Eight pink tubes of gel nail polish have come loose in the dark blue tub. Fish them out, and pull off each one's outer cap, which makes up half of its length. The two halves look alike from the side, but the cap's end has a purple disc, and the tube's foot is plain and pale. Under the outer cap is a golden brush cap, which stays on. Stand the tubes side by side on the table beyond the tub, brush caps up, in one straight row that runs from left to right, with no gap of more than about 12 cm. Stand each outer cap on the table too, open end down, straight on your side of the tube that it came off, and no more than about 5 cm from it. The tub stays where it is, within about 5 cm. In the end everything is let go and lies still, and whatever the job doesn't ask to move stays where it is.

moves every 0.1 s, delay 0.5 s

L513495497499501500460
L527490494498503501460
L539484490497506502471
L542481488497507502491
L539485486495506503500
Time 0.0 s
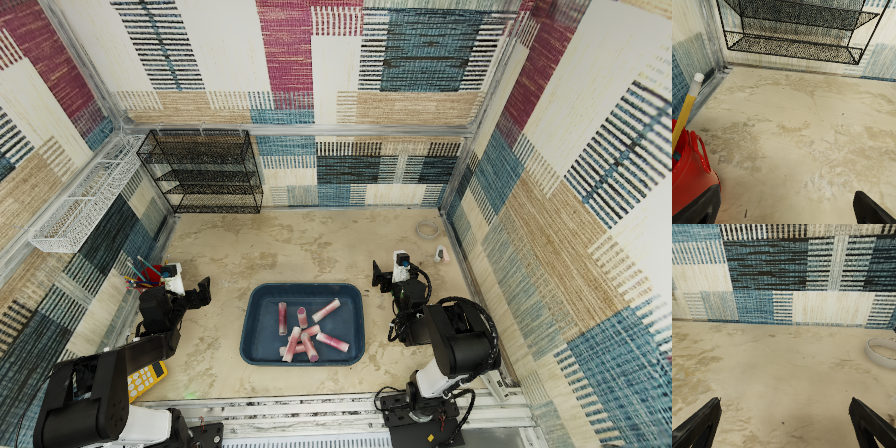C548 R543695384485512598599503515094 L390700369497536593600493506094

L528493488494504502500
L528492489493506503500
L529487489493508504500
L536482489493511505500
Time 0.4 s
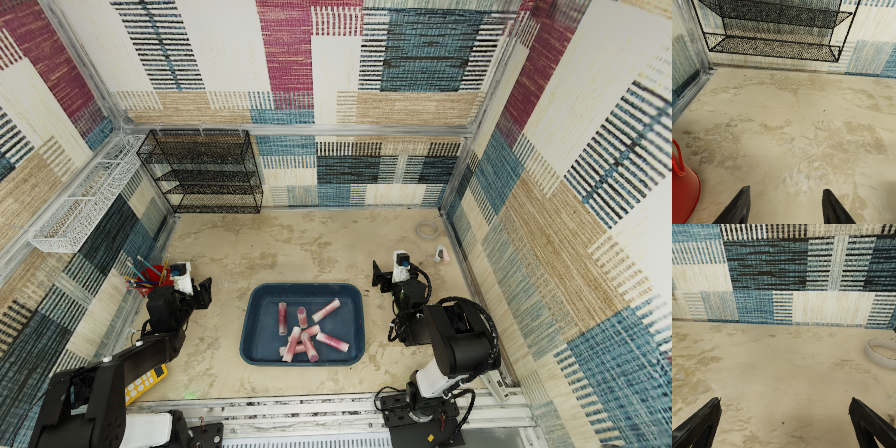C548 R543695384485512598599503515094 L401696367504537593600495498047

L539480488493515506500
L539483486490516507500
L531489487491514507500
L533490485490516507500
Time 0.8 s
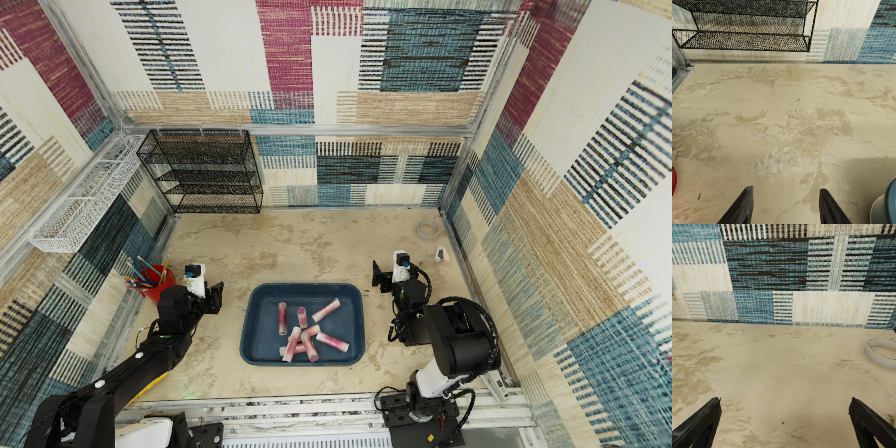C548 R543695384485512598599503515094 L412695362510545589599497490047

L535490482489518507500
L530489485492515506500
L533488485492517506500
L535492483490518506500
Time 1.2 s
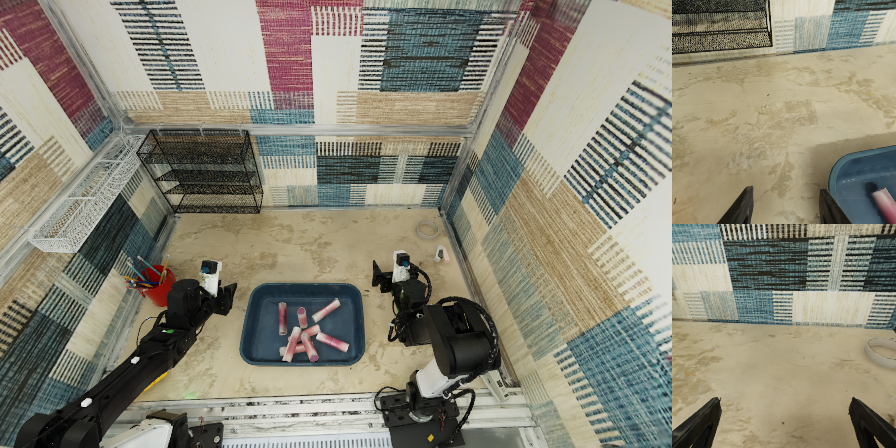C548 R543695384485512598599503515094 L424690360521552583597501475047

L530493486491516505500
L533494485490517505500
L536497482489518506500
L533497484490517505500
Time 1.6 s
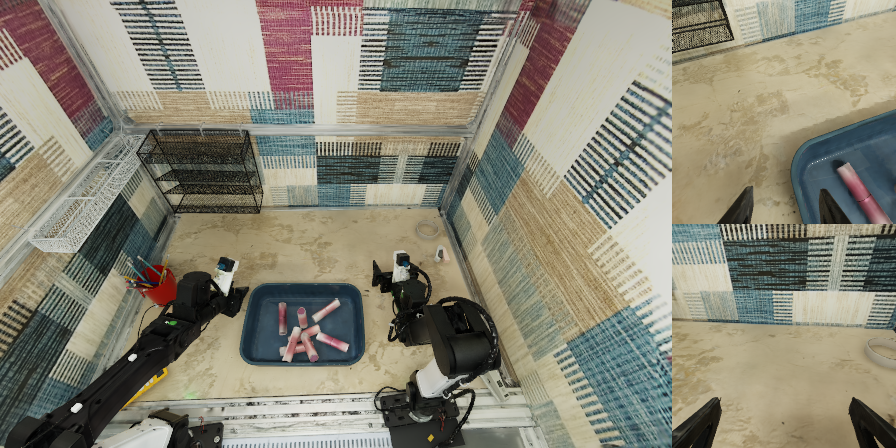C548 R543695384485512598599503515094 L433687356529560574592504461047

L535499483491517505500
L536502482490517505500
L537502482491516505500
L534505484492514504500
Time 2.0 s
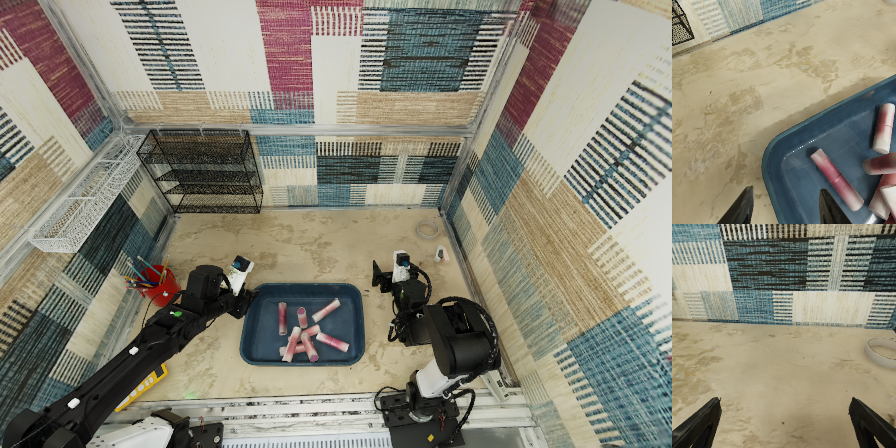C548 R543695384485512598599503515094 L443686352537569563584504446047

L527506486494511503500
L524507488495509502500
L522505491497508502500
L519501493498507501500
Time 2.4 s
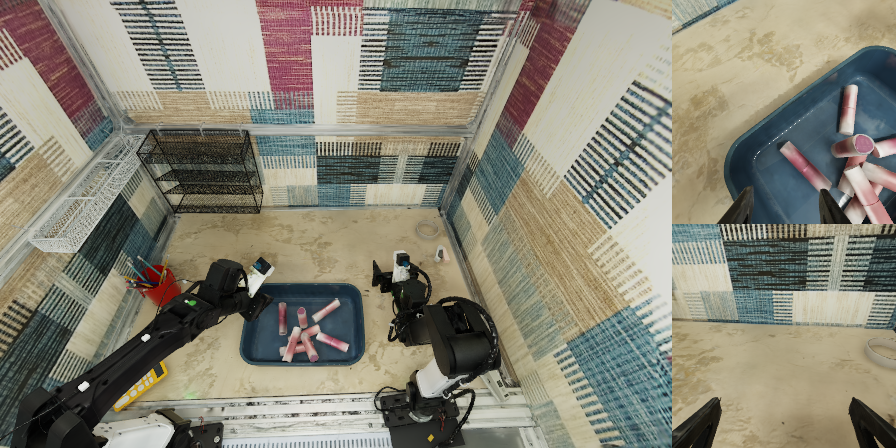C548 R543695384485512598599503515094 L455686348543576549573503432047

L516499496499505500500
L513498497499504500500
L513498497499504500500
L513498498499504499500
